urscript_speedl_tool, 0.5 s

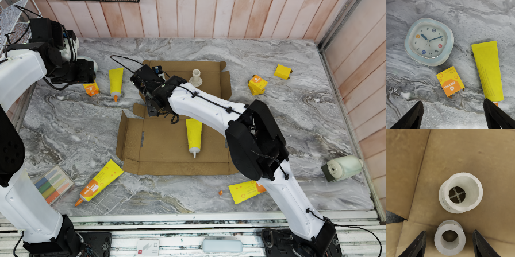R -81 678 434, -10 87 48, 98 -1 21, 57. L -339 600 489, -3 87 50, 100 0 5, 74. Camera 702, 3 89 45, 100 -3 0

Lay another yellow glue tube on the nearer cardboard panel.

speedl(in_tool([0.044, 0.002, -0.082, 0.01, 0.01, 0.00]), a=5) # right
rq_move(97) # right
speedl(in_tool([-0.129, 0.030, -0.063, -0.12, -0.15, 0.27]), a=5) # left
rq_move(50) # left
